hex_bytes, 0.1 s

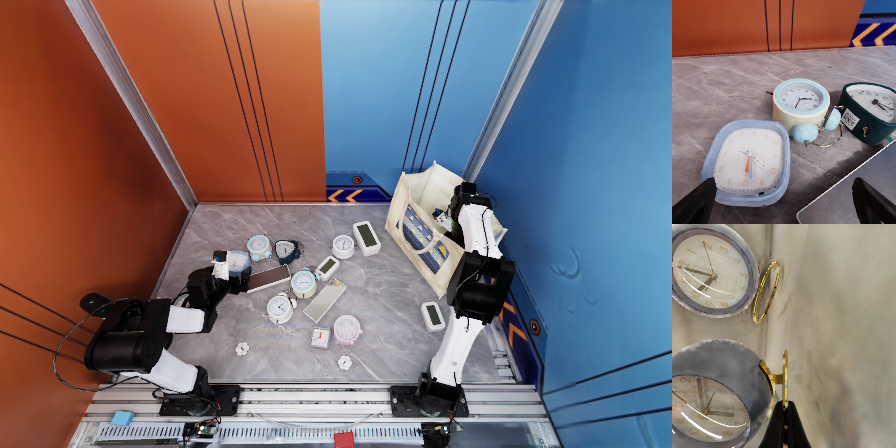R 416 744 542, 37 92 15, 77 -39 50, 3. L -341 819 495, 16 40 90, 99 -2 -16, 94. Camera 901, 0 76 65, 100 0 0

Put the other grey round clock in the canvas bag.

7FB7E283D8187D37FDFFF800800800800800800000
